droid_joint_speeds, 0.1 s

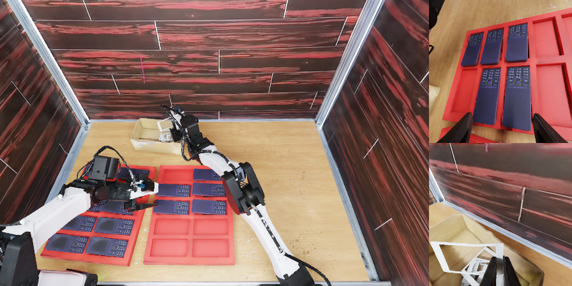R joints 33 155 132 10 0 1, 623 98 125, 81 53 -24, 54 -84 -1, 6. L joints -10 79 47 -28 43 71, 282 136 126, 23 -74 -64, -96 -6 -28, 65. Camera -109 -79 879, 63 1 -77, 0 -100 -1

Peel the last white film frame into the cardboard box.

[0.00, 0.01, -0.01, 0.03, -0.01, 0.01, 1.00, 0.00, 0.00, 0.00, 0.00, 0.00, 0.00, 0.28]
